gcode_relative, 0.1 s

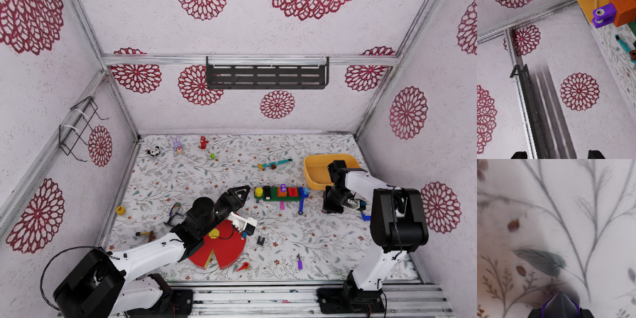R 322 -307 22, 6 -1 -100, -97 25 -6, 24. L 282 37 220, 71 -70 -9, 18 30 -94, 40. Camera -129 61 885, 64 -1 -77, -1 -100 0

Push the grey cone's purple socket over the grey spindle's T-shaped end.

T1 G91 G1 X-1.5 Y0.3 Z0.2 A-0.8 B-4.0 C0.1 S17.2
T2 G91 G1 X0.0 Y0.0 Z0.0 A0.0 B0.0 C0.0 S39.5
